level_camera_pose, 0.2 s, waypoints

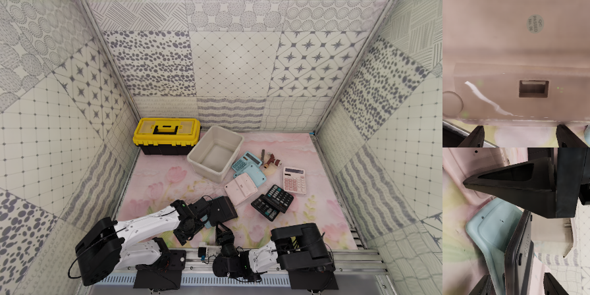R -14 827 228, -39 25 89, 6 -96 29, 49. L -135 856 212, -1 100 -1, 76 1 65, 68. Camera 883, 0 77 64, 100 0 0
R496707307461525589506404529049 L466714303499600499576501565068

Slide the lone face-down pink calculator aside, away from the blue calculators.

R494706311460525588507405530048 L462714310499600499577501564068
